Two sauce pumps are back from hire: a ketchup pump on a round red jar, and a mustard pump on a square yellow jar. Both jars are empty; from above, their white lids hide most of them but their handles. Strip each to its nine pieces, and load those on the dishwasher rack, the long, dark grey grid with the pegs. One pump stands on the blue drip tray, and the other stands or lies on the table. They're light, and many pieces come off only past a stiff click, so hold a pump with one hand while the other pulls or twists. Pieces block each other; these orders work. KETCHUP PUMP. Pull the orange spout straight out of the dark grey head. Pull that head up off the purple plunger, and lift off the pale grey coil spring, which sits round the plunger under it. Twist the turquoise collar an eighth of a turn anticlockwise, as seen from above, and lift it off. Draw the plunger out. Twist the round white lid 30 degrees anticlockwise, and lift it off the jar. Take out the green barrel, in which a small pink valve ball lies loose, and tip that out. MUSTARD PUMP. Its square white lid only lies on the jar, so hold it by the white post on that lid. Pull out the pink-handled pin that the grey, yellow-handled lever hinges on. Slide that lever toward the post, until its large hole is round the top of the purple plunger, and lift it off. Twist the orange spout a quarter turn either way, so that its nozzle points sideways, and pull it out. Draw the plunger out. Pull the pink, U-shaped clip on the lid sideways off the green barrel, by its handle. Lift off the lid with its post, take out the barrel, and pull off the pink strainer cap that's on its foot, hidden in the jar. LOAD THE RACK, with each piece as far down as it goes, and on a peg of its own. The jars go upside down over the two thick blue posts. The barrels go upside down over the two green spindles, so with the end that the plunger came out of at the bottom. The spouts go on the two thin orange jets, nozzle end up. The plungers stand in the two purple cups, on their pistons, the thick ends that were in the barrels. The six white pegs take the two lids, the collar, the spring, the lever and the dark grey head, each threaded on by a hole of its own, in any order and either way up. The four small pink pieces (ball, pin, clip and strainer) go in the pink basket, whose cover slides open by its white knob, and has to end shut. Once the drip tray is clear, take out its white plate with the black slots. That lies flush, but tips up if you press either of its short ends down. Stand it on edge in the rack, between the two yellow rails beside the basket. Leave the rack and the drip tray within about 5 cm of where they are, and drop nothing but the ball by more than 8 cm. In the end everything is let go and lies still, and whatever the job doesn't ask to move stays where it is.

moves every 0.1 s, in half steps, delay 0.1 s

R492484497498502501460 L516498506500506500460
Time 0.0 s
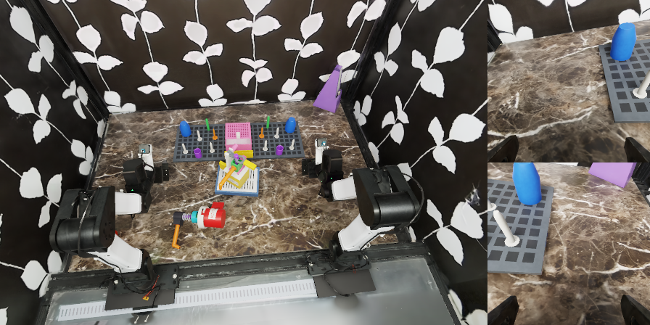C557 R568704393503553585599488504090 L411697386488543589599514506090

R483468492497504503460 L531498511499512498460
R471438488498506505465 L552496519497520499465
R466416491499508507485 L571492528498528496486
R465412489497512508492 L581488537498532496493
R468422481491514508500 L584488538498534496500
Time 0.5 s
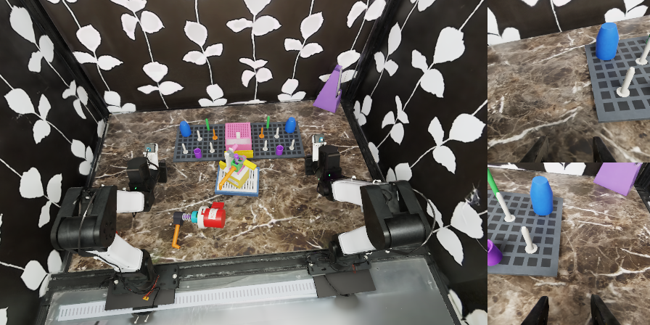C557 R563695392501552585599491505036 L417698388496545589599513498037

R471434473485516506500 L585490535498536496500
R475436472485518506500 L588490532497536497500
R488456477488516503500 L565492524497528499500
R490454476489516505500 L567490524499528498500
R487446475489516505500 L570492526499530498500
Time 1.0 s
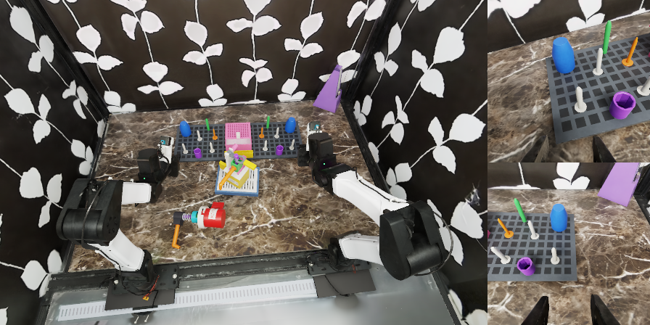C557 R554681390501555584600496502036 L431696393512546588598510481037

R474422476492514506500 L583490532499536498500
R483432481498514505500 L568488525500528500500
R481440476496516506500 L571488524499530498500
R476450469492518506500 L578490525499534498500
R465440469492518506500 L586490528499536498500
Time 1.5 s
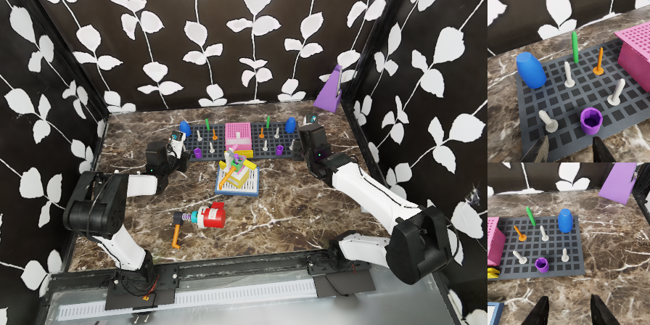C557 R548670386503560580600499497036 L443696398528548584593508465037

R454452470491522510500 L591488528499538498500
R449480463487526510500 L592488526497538497500
R445500458484528509500 L592488526497540497500
R445502458485530511500 L591492524497540497500
R446496460488532512500 L591494520497540497500
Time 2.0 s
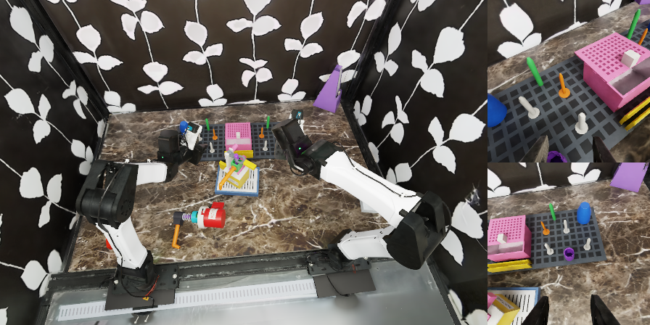C557 R532663379503566575599506491036 L458694404545548575584505446037

R446492460490532513500 L591496520497540497500
R470494471495526509500 L570496511497530499500
R470496471495526509500 L568494510497530499500
R464494467492528508500 L570494511497532497500
R442490466493528509500 L580492518498536496500
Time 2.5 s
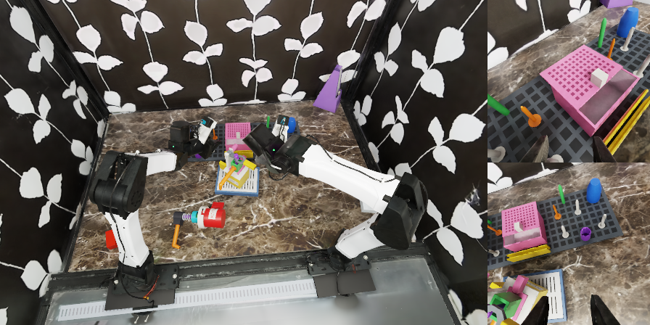C557 R519663373506572570597513479036 L471693409558549565574503432037

R460492472496522506500 L565496509498528496500
R468500472496524506500 L550498500497524499500
R465500469494524507500 L540498498497520499500
R444500465492524508500 L539494505499520498500
R462500473495518504500 L533494501501516497500
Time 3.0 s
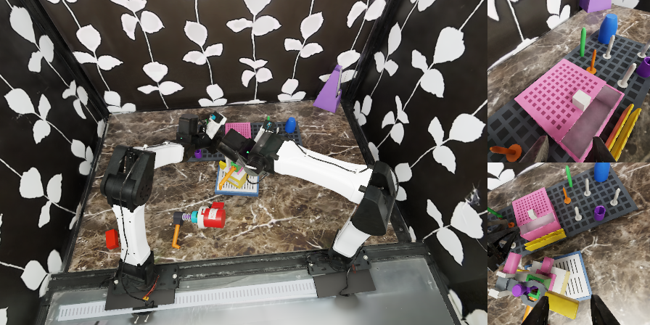C557 R506663367506576565593520468036 L480693412566549557565500424037

R469514474495520504500 L525498498500514500500
R468524470493520505500 L519498494500510500500
R446532466492520506500 L516496497502508499500
R458526472493514505500 L516496497502508499500
R467526475493516505500 L516494497502508499500
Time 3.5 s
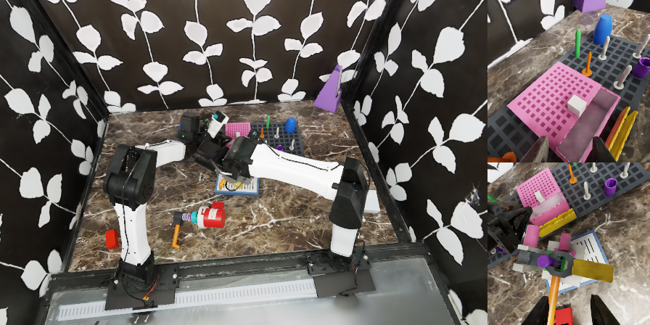C557 R494668362507579561588523459036 L482693412568549554562500422037

R475520478493516505500 L513494499502506499500
R467520479493514505500 L509496501
R469522479494510502500
R479520481494508501500
R487514484496508500500
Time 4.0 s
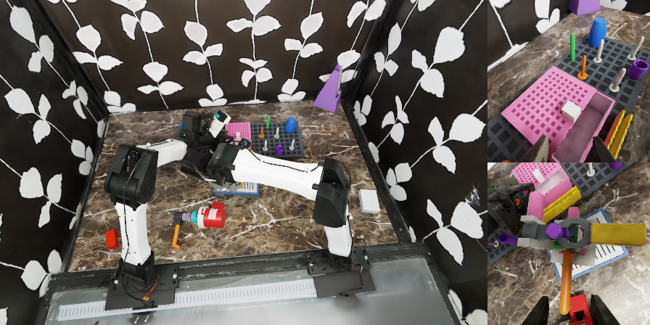C557 R486672358507582557584527452036 L484692412570548553560500420037

R490510487497506499500
R493510488497506497500
R493510488498504494500
R493510488498504494500
R493510488498504494500
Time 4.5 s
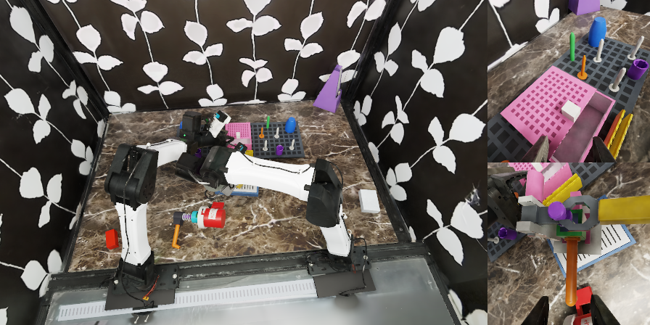C557 R482675356506583555581528449036 L484692412570548553560500420037

R498508490498504494500
R503504492
R508502494499502494500
R508502494499500494500
R507500495499500494500
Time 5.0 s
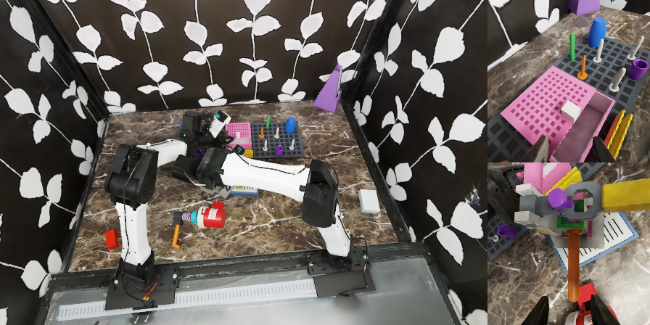C557 R480676356506584554580528447036 L484692412570548553560500420037

R507500495499500494500
R507500495
R506502498
R504502500
hold
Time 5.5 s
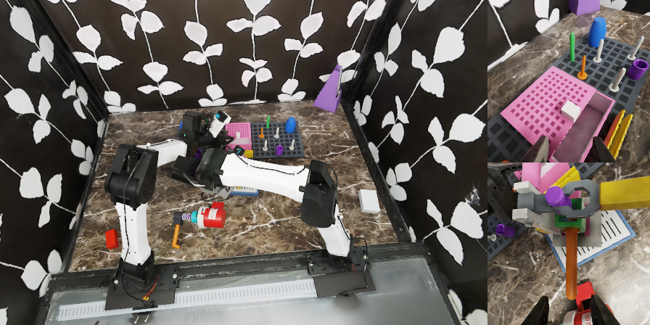C557 R481676355507584554580527447036 L484692412570548553560500420037

hold
hold
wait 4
R501508508 L507504506
R502518514 L516510511499502498500
R504534520502502499500 L525518518
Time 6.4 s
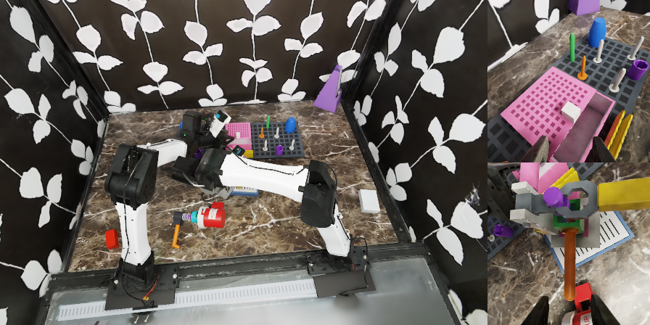C557 R481676355508584554581526447036 L484692412570548553560500420037

R506544524 L528522519
R507546527 L528520519
R503540527504500498500 L522512517499500498500
R501534523 L516506517
R500530520 L511506515
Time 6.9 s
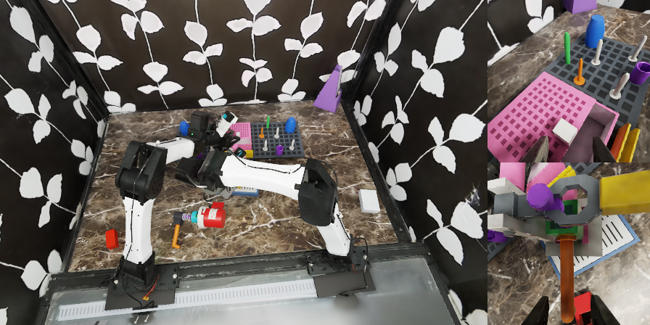C557 R482682358509583555580527446036 L490696415572548550558499418037

R502526519 L510508513
R503526518 L509510511
R504524515 L507508510
R506524513 L505508511
R506522513 L504506509
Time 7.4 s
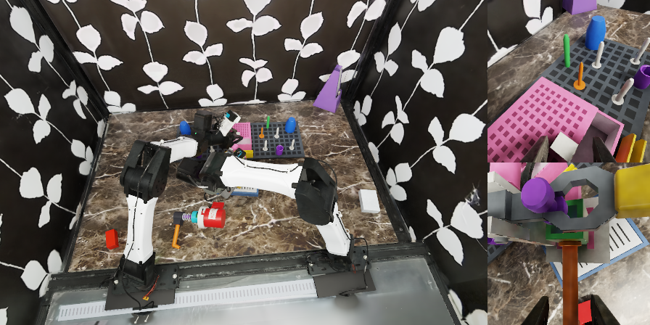C557 R481685360509583556579528446036 L492697417572548550557499418037

R507520510 L503506507
R507518510 L500504504
R506516508 L500502504
R507514506 L498502505
R507514506 L498502505
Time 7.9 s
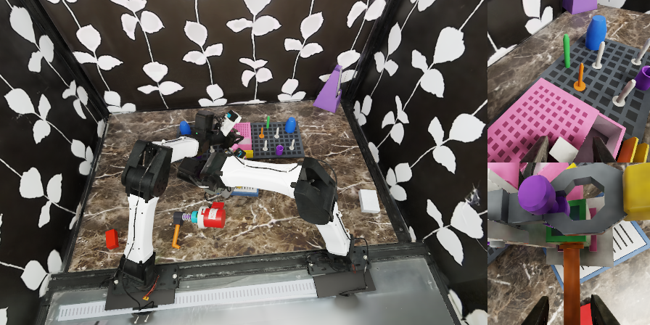C557 R481686361509583556579528446036 L493698417572548550558499418037

R507514506 L498502505
R506510504 L499500503
R503506503
hold
hold
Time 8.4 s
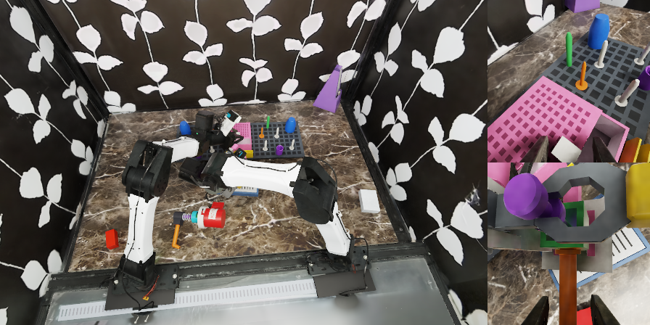C557 R482688361510583556580527447036 L493699418571549551559499419037

hold
hold
hold
hold
R500498500500502500464
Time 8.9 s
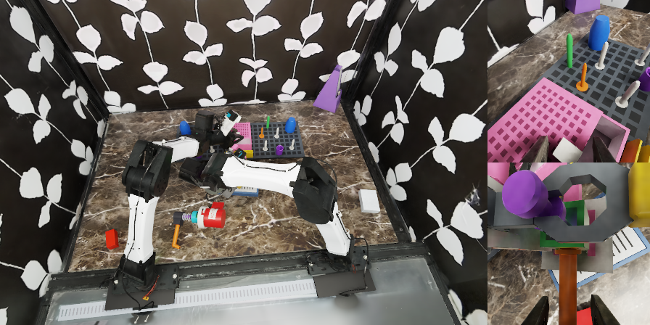C557 R482688362509583556581526447036 L493698418571548551559499419037

R500498500500502500464
R500498500500500500486
R500498500500500500488
R500498500500500500488
R500498500500500500488
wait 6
R503498497500494500490
R505500496500488500490
R512500493500474500490
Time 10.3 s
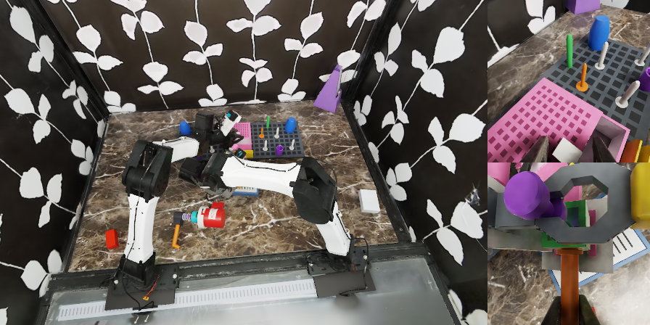C557 R482688362509582556581526448013 L493698418571548551559499419037

R519500488498462501490
R522498486498452501490
R519498488498446501490
R515498489497442503490
R509498492497440503490
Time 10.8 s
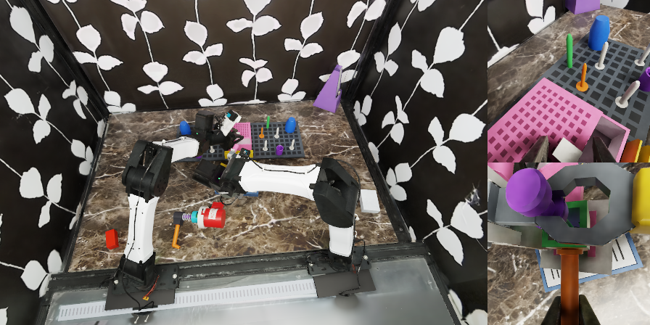C557 R487688360500582558590525464013 L493698418571548551559499419037

R508498492497440503490
R506498493497438503490
R506498493498438505490
R506498493498436505490
R503500492498436505490
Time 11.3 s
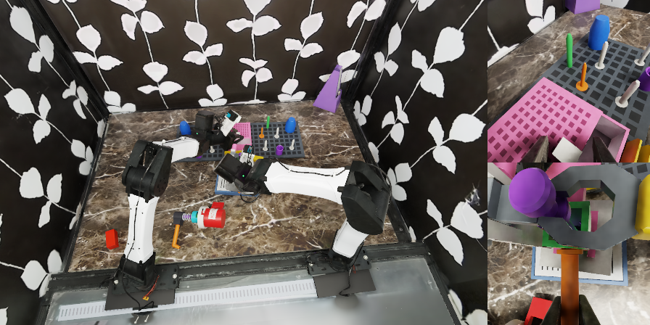C557 R494688360482583553597524497013 L493698418571548551559499419037

R503500492500434504490
R501500493500432504490
R503500492498432505490
R502500490498432505490
R502500490499430507490
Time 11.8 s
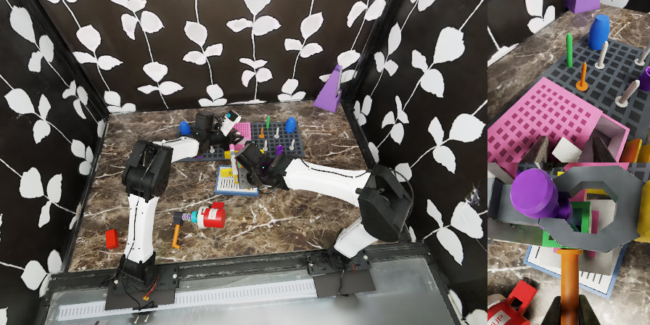C557 R498688362468583545594523525013 L493698418571548551559499419037

R502502490501430506490
R502502490501430506490
R502502490500430504490 L500498500500500500463
R502502490500430504490 L500500500500500500463
R501500493498430505490 L500500500499500498479
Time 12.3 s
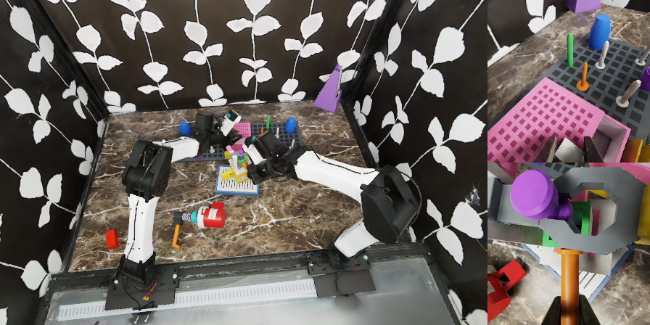C557 R503688366454583530579523557013 L493698418571548551559499419022

R499500494497430503490 L500498500499500498479
R499502494497430503490 L500498500500500500479
R499502494498430505490
R501502491496430506490
R501502491495430504490
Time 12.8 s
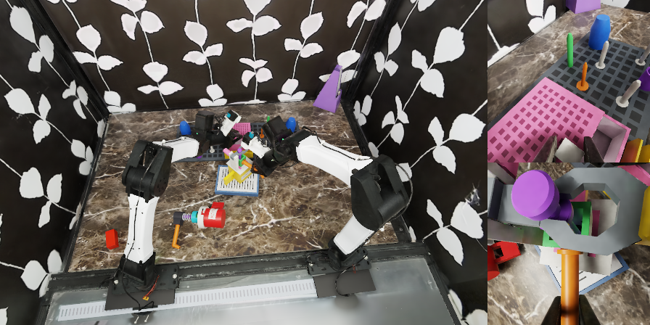C557 R505688370448584515558522578013 L493698418571548551559499419022

R501502491495432504490 L501498508
R500502489493432505490 L500498515
R500502489493434505490 L500498535
R499502487493438505490 L500498550
R500502480492450506490 L500498550
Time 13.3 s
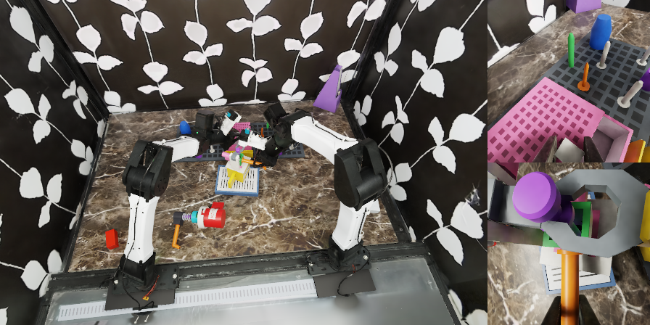C557 R507688375447585494524522595013 L493698420571549551559499419022

R499502478492458506490 L499498544
R499502477492464506490 L501498537
R498502479491468504490 L501498537
R499502478489474505490 L501498532
R500502480489476505490 L500498530
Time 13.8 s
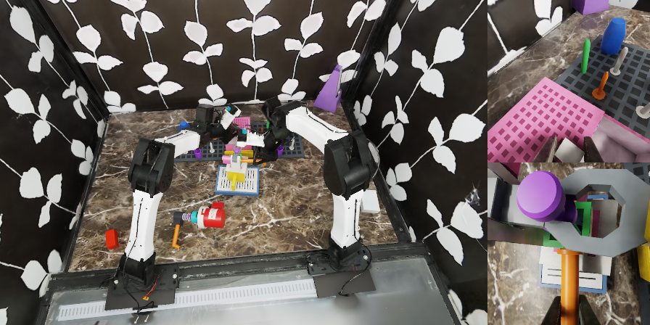C557 R506688377450585484504520598013 L492698426571549551559499419022

R501502478489482505490 L501498523
R500502480489484505490 L501498523
R498502481488484503490 L502498525
R497500484488484503490 L500498526
R499502483490488502490 L501498522
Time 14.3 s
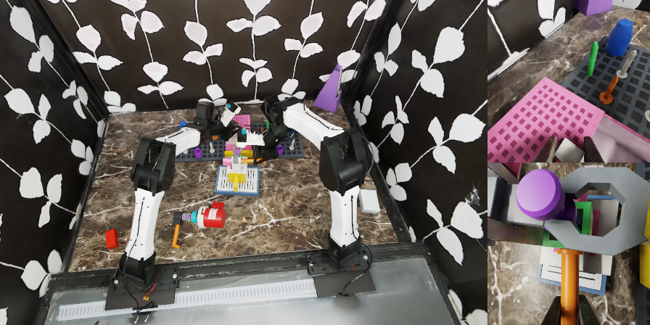C557 R507688378451585479494521598013 L492698429571549551559499419022

R498502481491492504490 L502498514
R499502478491494504490 L501498513
R498502481491496504490 L501498513
R498502481491496504490 L503498512
R497502482491498504490 L502500510
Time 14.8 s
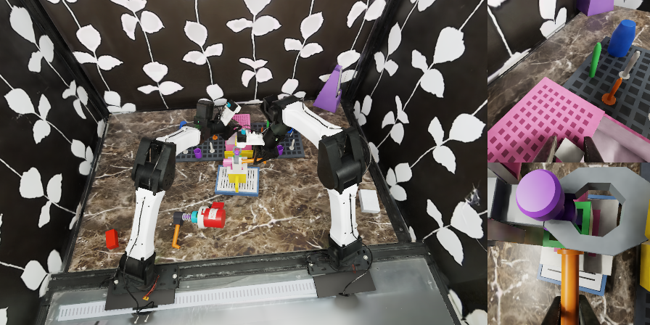C557 R507688378452585477490521597013 L492698431571549551559499419022

R497502484491498504490 L501498508
R497502488493500503490 L502498506
R497502493 L502500506
R498502496 L502498504
hold
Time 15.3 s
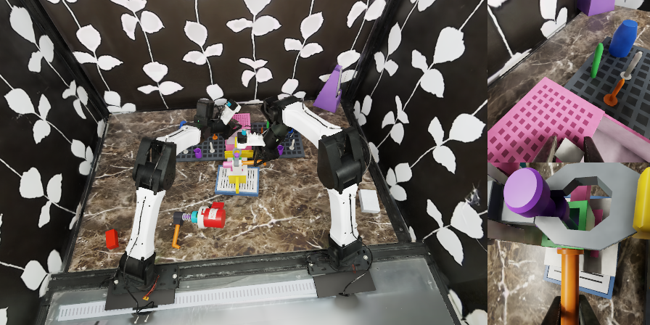C557 R507687376452583473488525596013 L492698432571549551559499419022

hold
hold
hold
R499502503502500499528 L502500504501500497519
R499502503502500499528 L502500504501500497519
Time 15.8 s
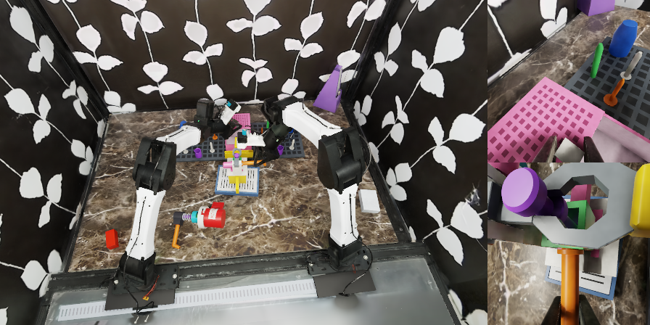C557 R507688375451583472488525596013 L492698432571549551559499419022

R500502504502500499522 L502500504501500497516
R499496507 L497506499
R499494507 L497512497
R499494507 L497514497
R499494507 L497514497
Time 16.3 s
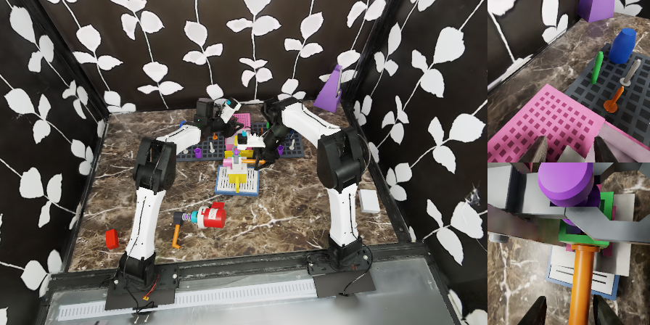C557 R507689375452583471489527596040 L493697433572547552559499419040

R498494505 L497512497
R504482509 L493498494
R510470513 L492486492
R522450515505504502500 L489462490
R536440513503508501500 L485436485
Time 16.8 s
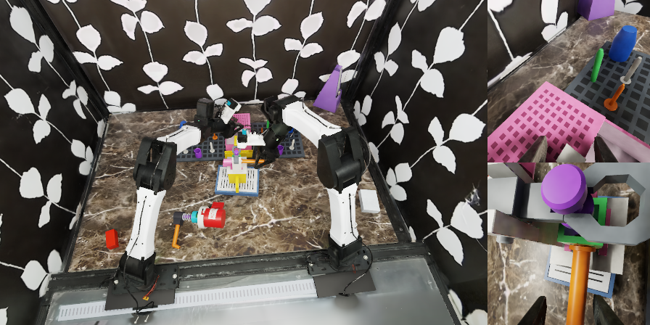C557 R507686376451583473489525596041 L493698432572548551559498419040

R539444500506520504512 L485428485
R532444488511530506512 L487416486
R525446476517540510506 L490422491
R516448482523548512500 L489436494
R508458494525552513500 L489448496
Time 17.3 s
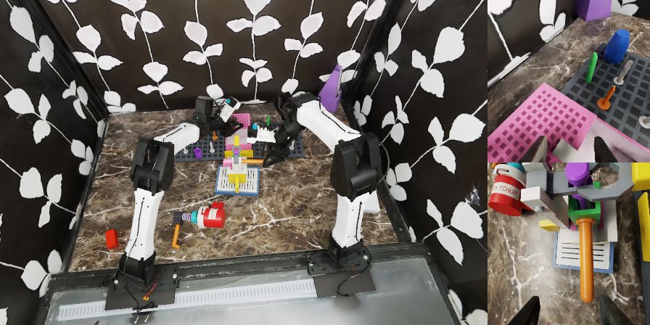C557 R514679373447583482503522597052 L492694431572549550559497419040

R504462505525556513500 L490452498
R493470509525558513500 L490450498
R485474511526558515500 L490448498506500499500
R474478511528558514500 L491450499506500499500
R471476514529560516500 L494462501
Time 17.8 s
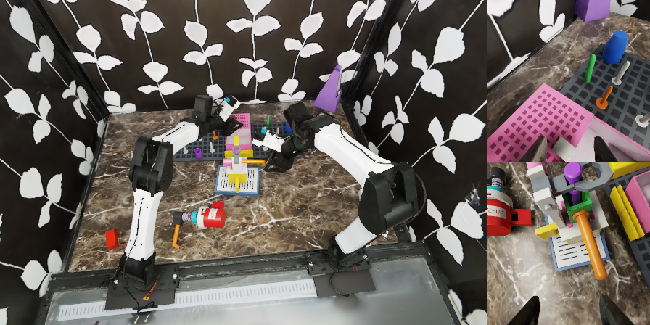C557 R517676368443582506529513595052 L492693430571550549558496419040

R470474517529562518500 L496484502
R471470519530564520500
R475468522532564519500 L503508501
R476464521533566521500 L501506502
R479464522534568523500 L501506502
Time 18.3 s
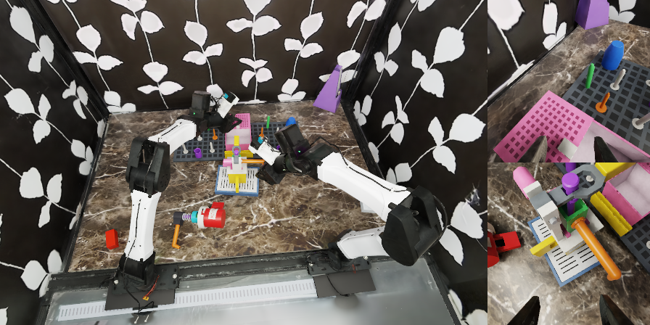C557 R511677363448578535558502581052 L491687430572548551558498419040

R483462521532568523500 L501508502
R483462521533570525500 L501508502
R485460520533570525500 L501508502
R478466516533570527500 L501508502
R474472516533572527500 L500510500
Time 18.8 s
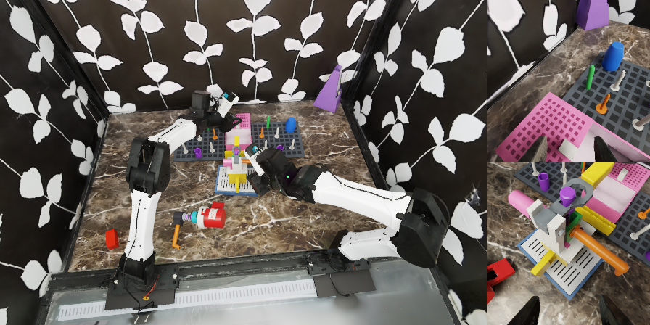C557 R506677360459569560580495560052 L491686430572548551558499419040

R467486514531572526500 L500510500
R468490516530568524500 L500510500
R474474520529558527500 L500510500
R475458522529552531500 L500510500
R476454519526544530500 L502510499
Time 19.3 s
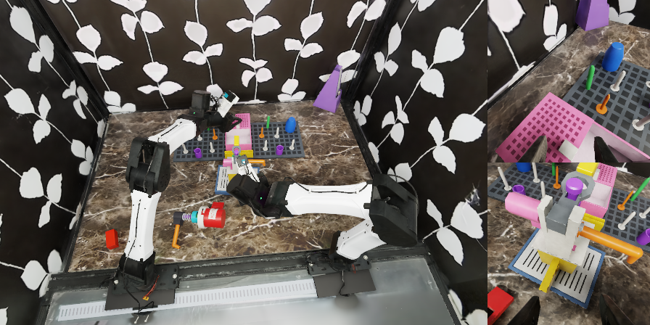C557 R499683357478562576593490535052 L491686430572548551558499419040

R475462513524538526500 L500510500
R482472510519534520500 L500510500
R490478507518530516500 L500508500
R496476506514524513500
R495478504514522513500
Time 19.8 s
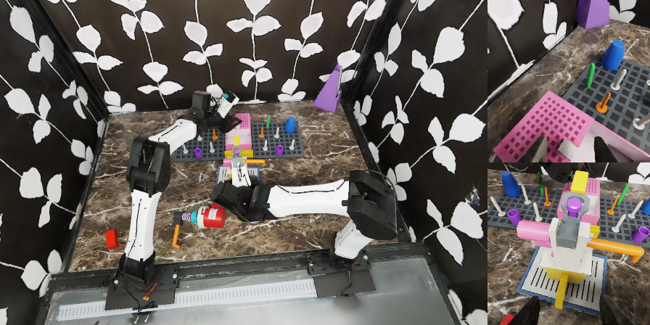C557 R494681358489553584599496516052 L491687430572548550558498419040

R493480503514522513500
R488482503516522511500
R493482503513518510500
R500480504513514510500
R503476507510510509500
